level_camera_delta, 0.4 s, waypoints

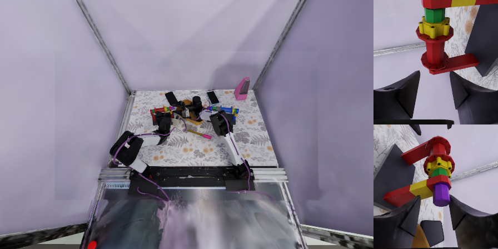R -117 847 640, -98 1 -18, -9 -90 43, 49. L -214 817 559, -18 27 95, 6 96 -27, 54. Camera 958, -2 86 51, 100 2 0

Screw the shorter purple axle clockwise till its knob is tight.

R502488500503499502499 L500501500500500500500
